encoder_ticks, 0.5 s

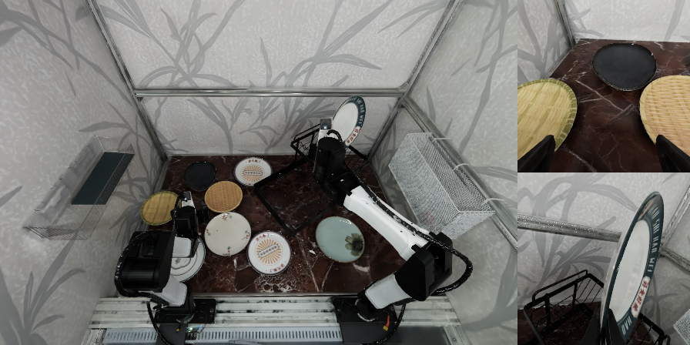R joints 31 89 82 1 49 -10, 454 -186 397, 95 -31 -7, -29 -92 26, 5. L joints 0 90 19 48 -15 -2, 373 345 83, 89 25 -39, 24 -97 -6, 95. Camera -115 58 897, 64 0 -77, -1 -100 0
2395,3064,2975,2060,2601,1938,5,2047,3075,2260,2599,1881,2023,95

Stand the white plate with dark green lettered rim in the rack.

2417,3368,3302,2096,2674,2157,0,2047,3075,2260,2599,1881,2023,95
